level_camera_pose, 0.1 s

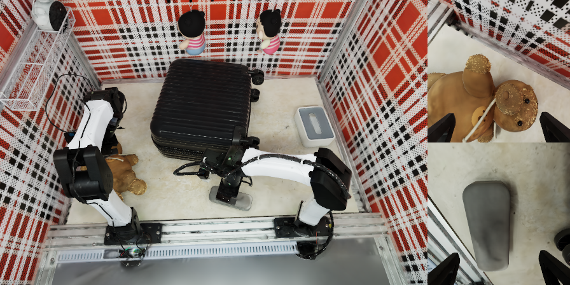R 54 847 299, 0 100 2, 29 -2 96, 90. L -418 752 423, -56 81 -16, -47 -15 87, 90. Camera 930, 0 86 50, 100 1 0
R513712325500600502529498596090 L395688356444581484453485587090

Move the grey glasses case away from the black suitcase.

R514712323502600499530500595090 L395691352448581473450496587090
